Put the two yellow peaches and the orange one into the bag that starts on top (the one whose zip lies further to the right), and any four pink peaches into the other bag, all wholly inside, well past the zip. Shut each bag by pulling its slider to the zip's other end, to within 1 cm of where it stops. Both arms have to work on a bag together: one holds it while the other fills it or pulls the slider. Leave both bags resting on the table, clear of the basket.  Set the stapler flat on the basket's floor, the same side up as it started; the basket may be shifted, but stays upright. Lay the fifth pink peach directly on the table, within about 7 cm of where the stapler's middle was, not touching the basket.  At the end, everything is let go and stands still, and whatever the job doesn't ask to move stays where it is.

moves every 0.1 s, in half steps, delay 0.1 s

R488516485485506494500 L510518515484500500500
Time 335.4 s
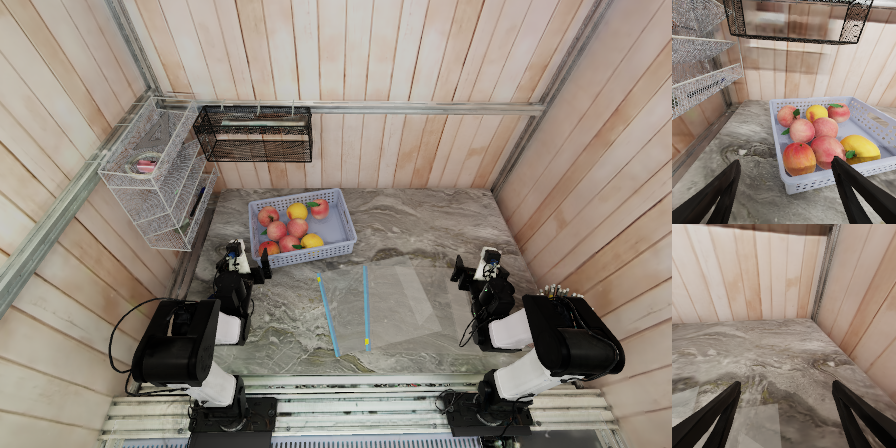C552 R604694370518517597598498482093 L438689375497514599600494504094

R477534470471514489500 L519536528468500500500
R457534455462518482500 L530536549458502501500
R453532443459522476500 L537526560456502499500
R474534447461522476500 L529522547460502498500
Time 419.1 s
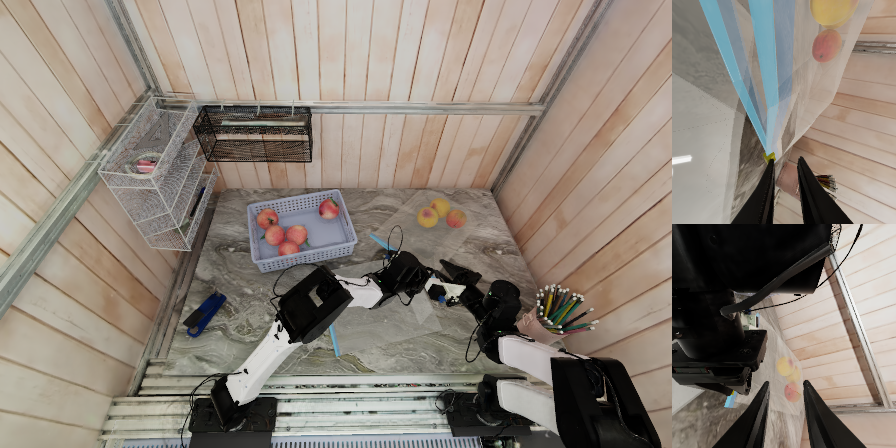C552 R572686360455518587531411534035 L575713370579543543531410532024

L494518499
L494518499
L494516499
L494516499
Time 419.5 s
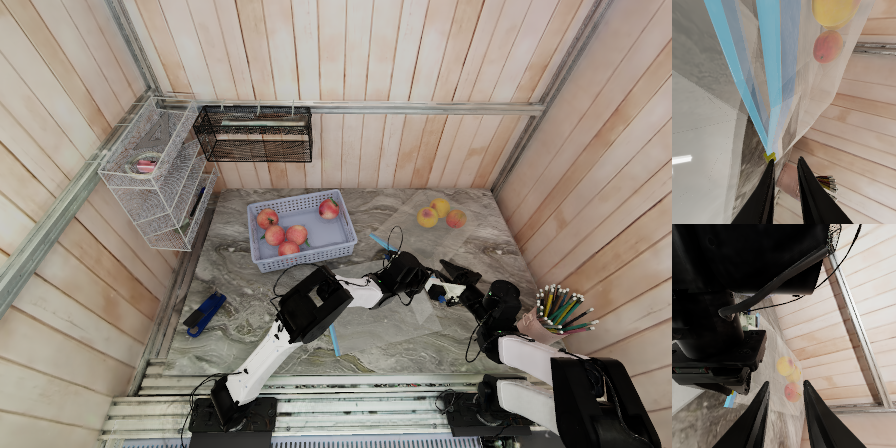C552 R572686360455518587531411534035 L575714370579543543531411532024

L494514499
L494512499
L496508498
L496504498
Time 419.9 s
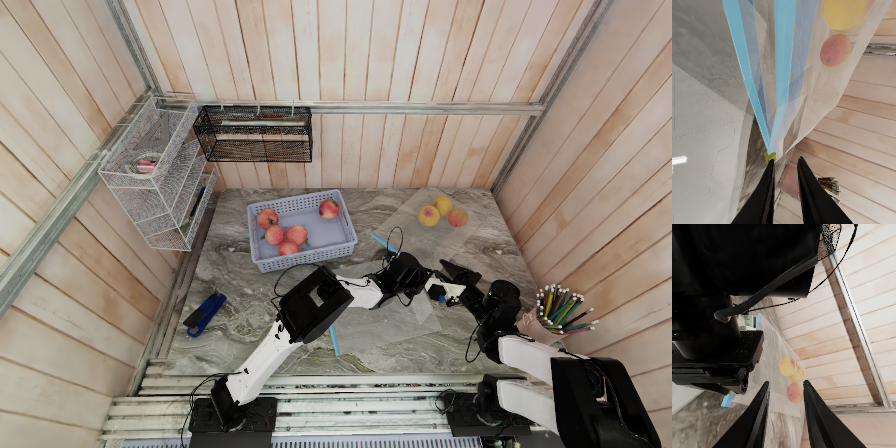C552 R572686360455518587531411534035 L575715370578545543532411533024

L498504498
hold
hold
hold
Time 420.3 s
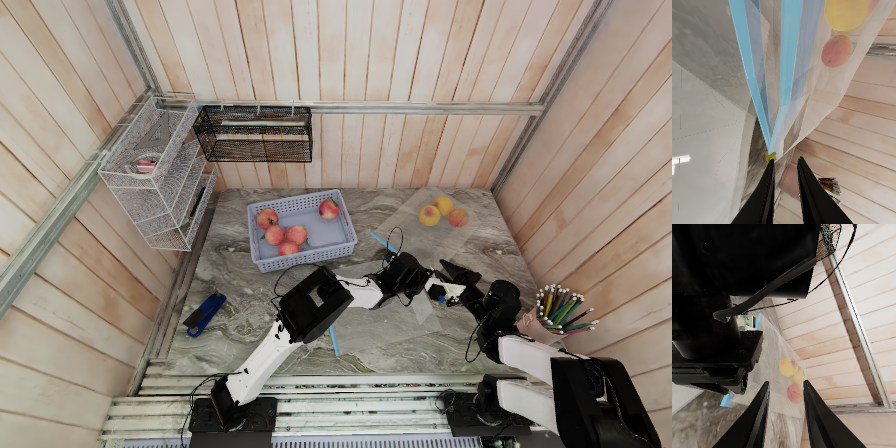C552 R572686360455518587531411534035 L574715369578545543532411533024

L498502500500500500493
L500500500500502500493
L502496500500502500488
L502496500500502500489
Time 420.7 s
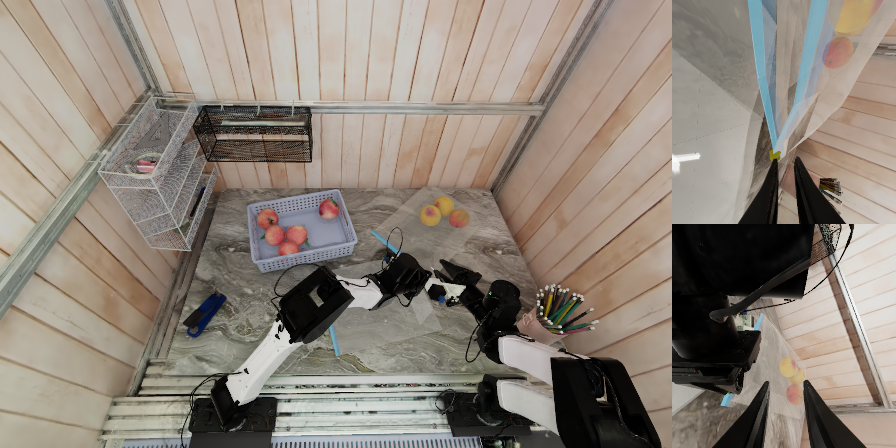C552 R572686360455518587531411534035 L574716369578546543533412534013

L504494500500502498492
L504494500502502498495
L504492500
L504492500
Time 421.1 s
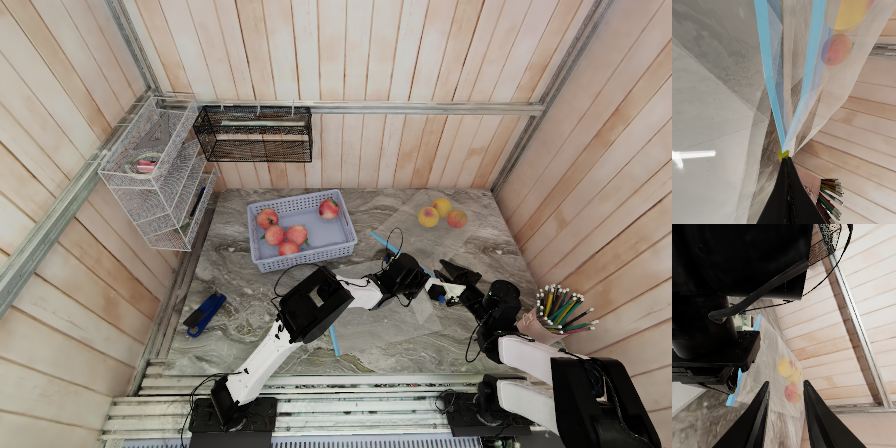C552 R572686360455518587531411534035 L574716369578546543533412534000

L504492502
L504492500
L504492502
L502492502
L502494502
L502494502
L502494500
L502494500
L502494500
L502494502
L502494502
L502494502
L502496502
L502496502
L502496500
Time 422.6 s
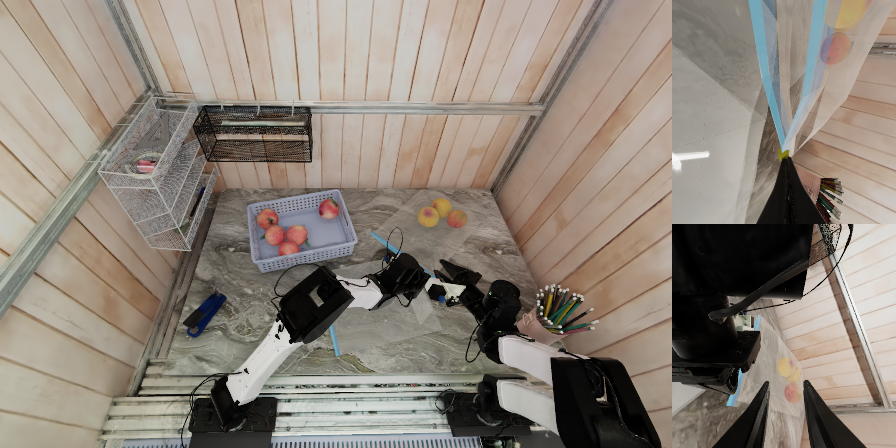C552 R572686360455518587531411534035 L574716369578546543533412533000

L502496500
L500496502
L500496502
L500496502
hold
hold
L502496500
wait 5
L498496500500498500522
L496494498500500500522
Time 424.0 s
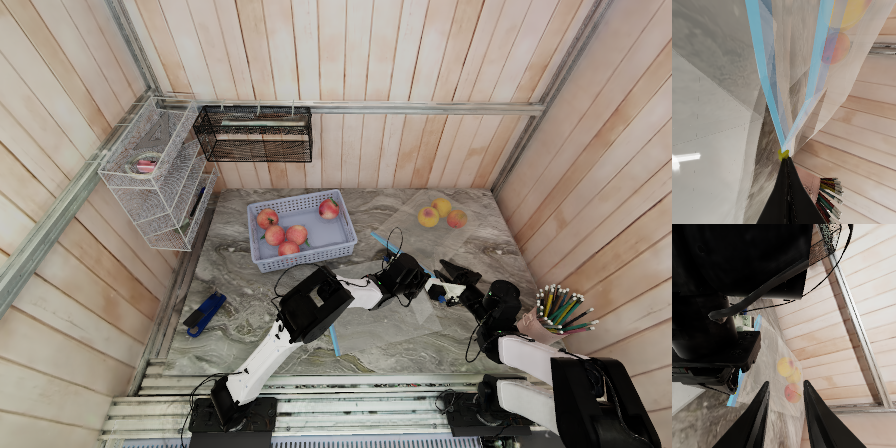C552 R572686360455518587531411534035 L574716369578545543533411533006

L494496497500500500537
L487504493496500504523
L487510491495500507512
L489506493496500504500
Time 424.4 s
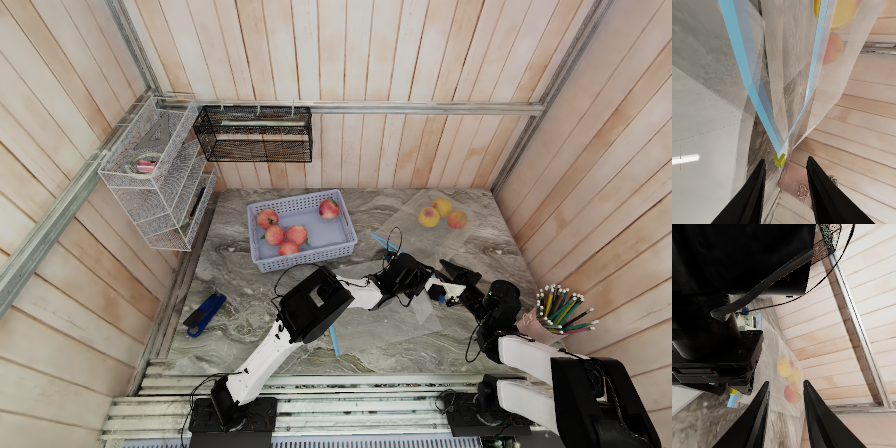C552 R572686360455518587531411534035 L574716369579544543532411533043

L493496495
L493496495
L493494495
L496492496
